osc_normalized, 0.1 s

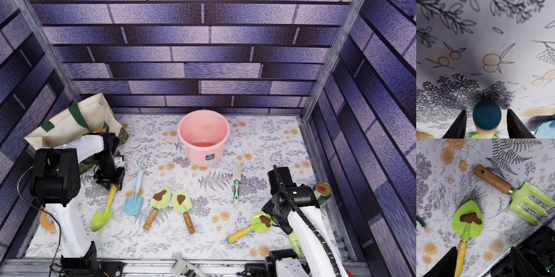R 145 -316 124, 18 -15 -97, -75 -67 -3, 60. L 305 310 18, -26 1 -97, -7 -100 0, 46. Camera -142 -85 881, 64 1 -77, 1 -100 0

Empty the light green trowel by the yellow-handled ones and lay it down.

[0.000, 0.000, 0.000, 0.000, 0.000, 0.000, -0.27, -0.011, -0.004, 0.064, 0.002, 0.018, 0.004, 0.01]
